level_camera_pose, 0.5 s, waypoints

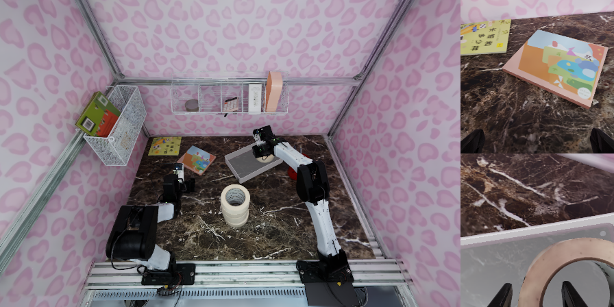R 150 836 686, -19 83 52, 94 0 35, 43. L -236 805 501, 0 46 89, 100 6 -3, 92. Camera 879, 0 78 63, 100 1 0
R538709421481583552594500535043 L441701375500546589600506497092

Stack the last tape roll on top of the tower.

R537711421480584550593500536028
